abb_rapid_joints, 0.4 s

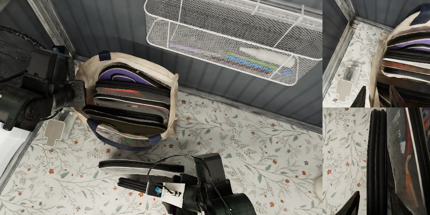R joints 30 117 103 -61 -32 -64, 343 -6 157, -8 57 -82, 99 13 -1, 46. L joints -1 120 127 -64 -13 -18, 518 333 249, 53 21 -82, 36 -93 -1, 32. Camera 322 24 779, 39 10 -92, 31 -95 3
T_ROB_R: MoveAbsJ [30.2,116.5,102.5,-61.0,-32.0,-63.6], vmax, fine, tool0;
T_ROB_R: g_MoveTo 45.5;
T_ROB_L: MoveAbsJ [-1.3,119.8,127.4,-64.4,-12.9,-18.0], vmax, fine, tool0;
T_ROB_L: g_MoveTo 32.2;

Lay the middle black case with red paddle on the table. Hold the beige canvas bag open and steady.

T_ROB_R: MoveAbsJ [30.4,117.0,101.1,-58.8,-30.9,-62.4], vmax, fine, tool0;
T_ROB_R: g_MoveTo 45.0;
T_ROB_L: MoveAbsJ [-1.3,119.8,126.9,-64.2,-12.8,-18.1], vmax, fine, tool0;
T_ROB_L: g_MoveTo 31.5;
